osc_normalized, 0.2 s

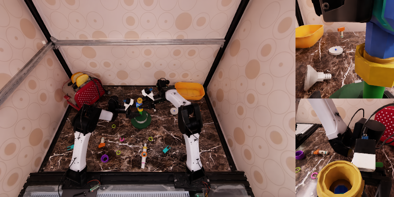R 399 -12 187, -20 95 -22, 98 20 -5, 31. L 419 -2 94, -1 -100 -5, -100 1 -2, 68. Camera -131 -52 878, 64 -1 -77, -1 -100 1

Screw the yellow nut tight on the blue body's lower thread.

[-0.026, -0.004, 0.003, -0.001, 0.022, -0.171, 0.54, -0.009, 0.012, -0.006, -0.005, 0.015, 0.166, -0.53]
